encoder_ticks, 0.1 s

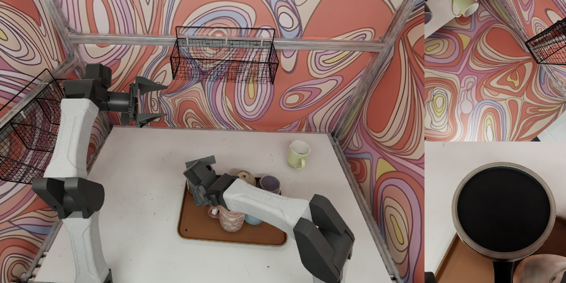R joints 53 111 85 -28 20 24, 318 43 79, 60 23 -76, 37 -93 1, 40. L joints 4 122 147 -78 75 -90, 415 159 423, 23 -95 -21, 80 6 60, 74. Camera -85 -11 790, 69 5 -72, 6 -100 -1
2648,3315,3017,1728,2275,2323,40,2097,3439,3719,1156,2898,1027,74

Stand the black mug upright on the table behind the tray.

2643,3362,3059,1750,2311,2365,40,2097,3439,3719,1156,2898,1027,74
